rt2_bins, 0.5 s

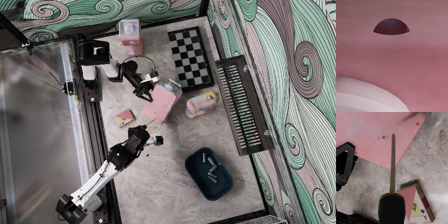R 248 -12 214, 21 60 -77, -12 -76 -63, 24. L 317 157 111, 59 -80 -14, -44 -46 77, 46. Camera 343 -236 1417, 3 23 -97, 99 -13 0

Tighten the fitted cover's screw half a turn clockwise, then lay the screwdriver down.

0 137 103 119 120 64 155 255 128 128 128 128 128 128 251
